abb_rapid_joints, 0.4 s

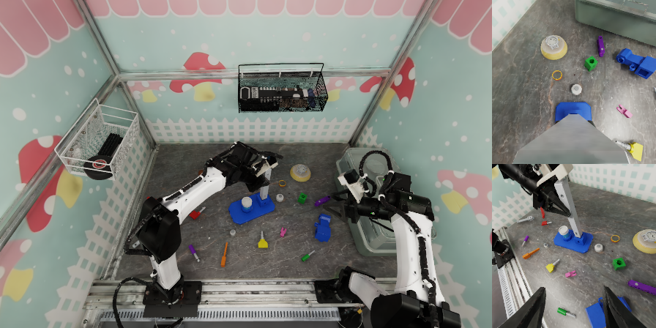R joints -21 61 64 -75 -57 -51, 224 -237 264, 45 72 -52, 72 -64 -26, 59. L joints -37 104 90 -36 22 23, 356 -30 196, 27 -66 -70, -92 -39 1, 24. Camera -115 47 883, 63 -1 -78, -1 -100 0
T_ROB_R: MoveAbsJ [-20.8,61.5,63.8,-74.9,-57.4,-51.3], vmax, fine, tool0;
T_ROB_R: g_MoveTo 59.0;
T_ROB_L: MoveAbsJ [-36.6,103.8,89.7,-35.9,22.1,23.5], vmax, fine, tool0;
T_ROB_L: g_MoveTo 24.0;

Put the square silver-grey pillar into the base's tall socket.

T_ROB_R: g_MoveTo 60.0;
T_ROB_L: MoveAbsJ [-36.7,103.4,88.9,-35.0,21.4,23.3], vmax, fine, tool0;
T_ROB_L: g_MoveTo 10.7;
